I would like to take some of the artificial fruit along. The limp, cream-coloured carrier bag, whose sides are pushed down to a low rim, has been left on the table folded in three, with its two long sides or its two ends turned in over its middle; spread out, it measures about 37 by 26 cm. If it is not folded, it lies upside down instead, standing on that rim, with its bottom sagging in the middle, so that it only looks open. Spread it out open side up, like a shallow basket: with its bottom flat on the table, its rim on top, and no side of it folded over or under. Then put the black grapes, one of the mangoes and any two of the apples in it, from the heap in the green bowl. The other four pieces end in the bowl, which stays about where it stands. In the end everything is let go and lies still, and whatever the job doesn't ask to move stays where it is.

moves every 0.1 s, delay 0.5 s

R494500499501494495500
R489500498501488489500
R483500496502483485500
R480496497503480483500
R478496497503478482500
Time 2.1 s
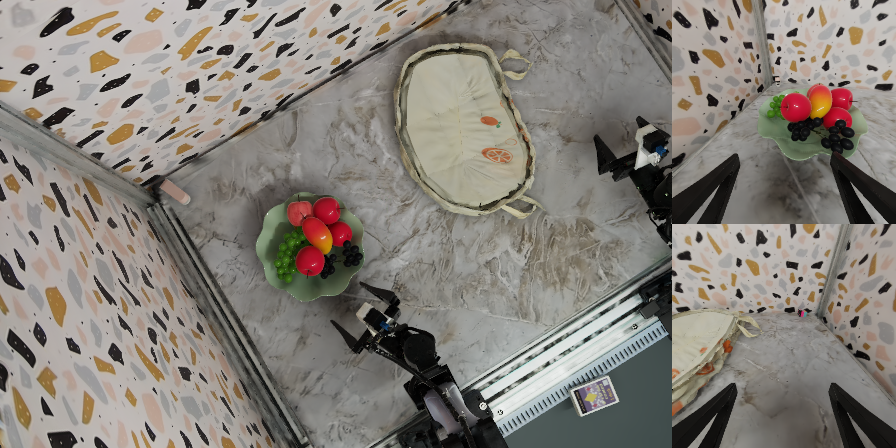C584 R645835337462520590592495540092 L506835245421523557559504580092

R478499496503477481500
R478501494502477481500
R478503493502476480500
R479501493502476480500
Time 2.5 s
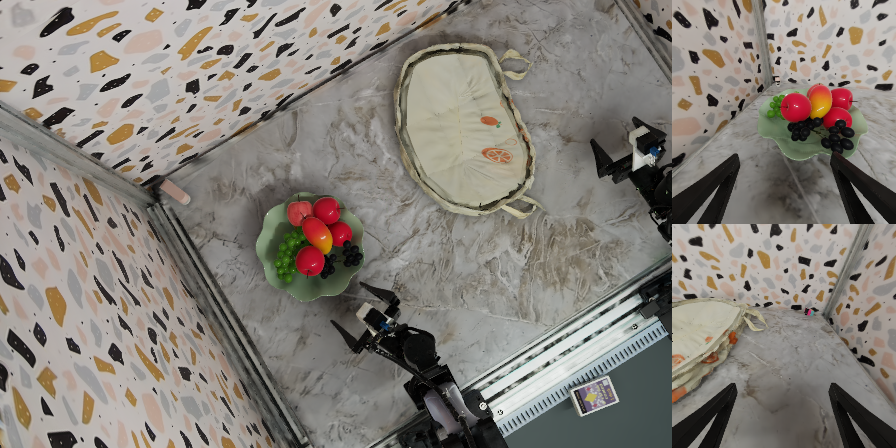C584 R642836336454524585585484550092 L506835245421523557559504580092

R480500493502477481500
R480501492502477481500
R481502491502477481500
R481502491502477481500
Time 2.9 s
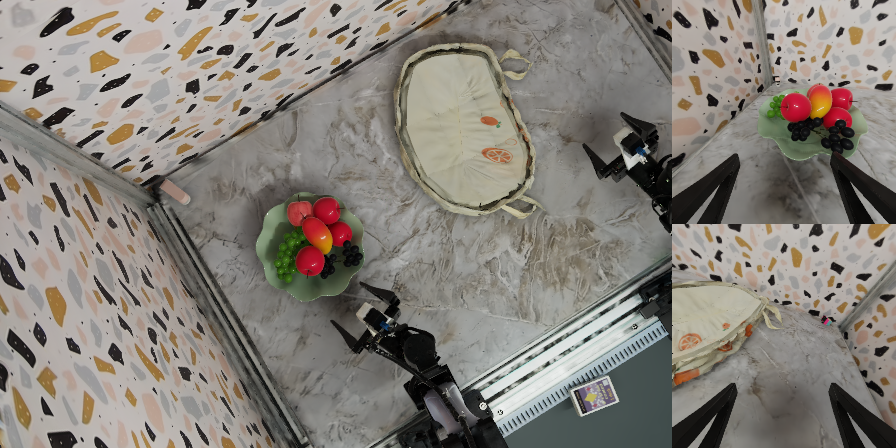C584 R636835336442532575569469566092 L506835245421523557559504580092

R481503490501476481500
R481504490501476480500
R482508489500476480500
R482510487499476479500
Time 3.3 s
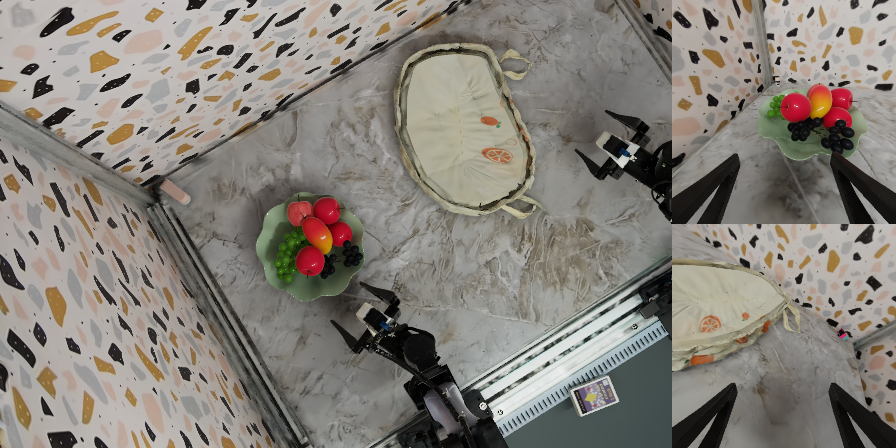C584 R630835335435542563547457577092 L506835245421523557559504580092

R482510485499476479500
R483509485499476480500
R484509485499476480500
R485510485498477480500
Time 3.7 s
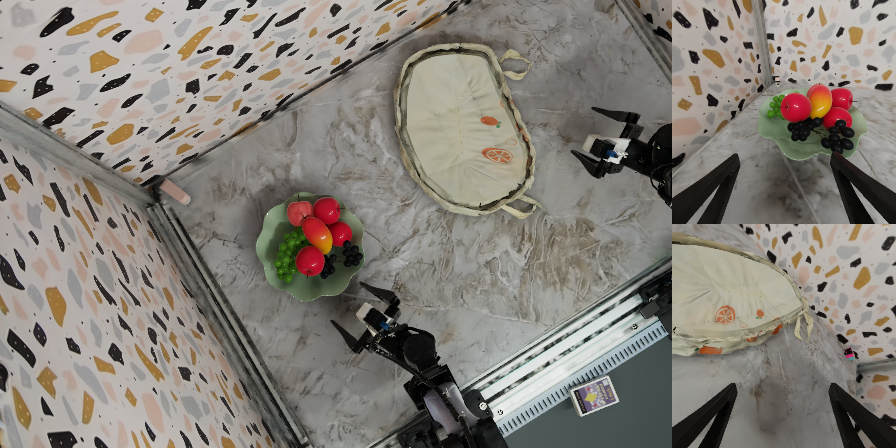C584 R625833336432552552522447582092 L506835245421523557559504580092

R486509485498477480500
R487510485498477480500
R489510485499477479500
R491512486499477479500
